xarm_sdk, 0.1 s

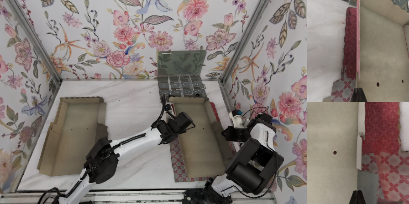R 258 -439 111, 49 30 -81, -3 -93 -36, 2. L 324 -207 120, 60 -33 -73, 0 -91 42, 2. Camera -108 -28 900, 60 -8 -79, -11 -99 2
right.set_servo_cartesian([258.0, -438.8, 111.0, -155.9, -26.8, -13.1])
right.set_gripper_position(14)
left.set_servo_cartesian([324.2, -206.7, 120.4, 150.1, -33.2, 17.5])
left.set_gripper_position(16)

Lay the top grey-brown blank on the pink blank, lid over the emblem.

right.set_servo_cartesian([260.2, -443.0, 109.5, -153.1, -27.2, -11.8])
right.set_gripper_position(1)
left.set_servo_cartesian([324.3, -207.4, 93.1, 155.2, -34.6, 15.8])
left.set_gripper_position(0)
